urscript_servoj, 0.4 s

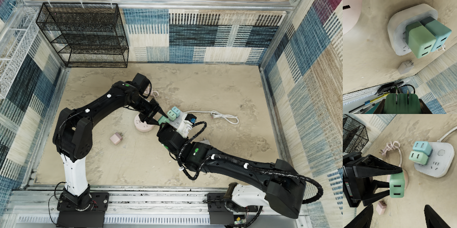R joints 61 74 45 -12 33 77, 258 -43 167, 77 28 -57, -22 -72 -65, 66. L joints -29 116 93 -52 45 -68, 320 -13 128, -21 -70 -68, 60 -64 48, 39. Camera -94 -49 938, 48 0 -88, 0 -100 1
servoj([1.0569, 1.2878, 0.7918, -0.2135, 0.5700, 1.3519]) # right
rq_move(69) # right
servoj([-0.5099, 2.0303, 1.6194, -0.9126, 0.7860, -1.1822]) # left
rq_move(144) # left

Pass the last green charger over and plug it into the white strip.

rq_move(67) # right
servoj([-0.5111, 2.0217, 1.6154, -0.9078, 0.7821, -1.1820]) # left
rq_move(255) # left
